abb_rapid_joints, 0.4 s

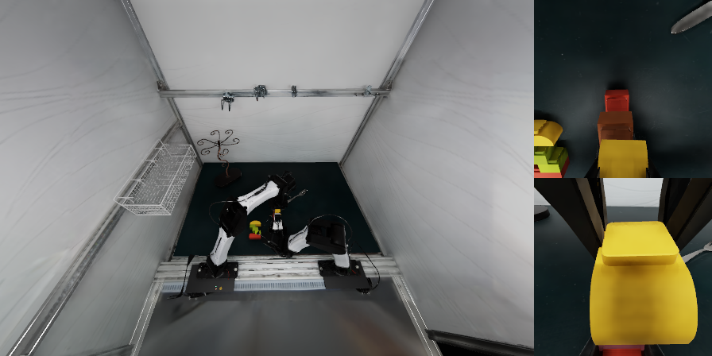R joints 73 116 43 29 67 41, 251 0 44, 97 1 -26, 1 -100 0, 31. L joints -48 122 110 -76 0 -48, 285 -5 114, 3 -4 -100, 1 -100 4, 31. Camera -133 65 886, 64 -1 -77, -2 -100 0
T_ROB_R: MoveAbsJ [73.4,115.7,42.7,29.5,67.4,41.3], vmax, fine, tool0;
T_ROB_R: g_MoveTo 30.8;
T_ROB_L: MoveAbsJ [-48.0,121.6,110.5,-75.8,-0.3,-48.2], vmax, fine, tool0;
T_ROB_L: g_MoveTo 31.5;

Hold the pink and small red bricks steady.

T_ROB_R: g_MoveTo 0.0;
T_ROB_L: MoveAbsJ [-47.9,121.8,109.1,-75.5,-0.2,-48.1], vmax, fine, tool0;
T_ROB_L: g_MoveTo 0.0;
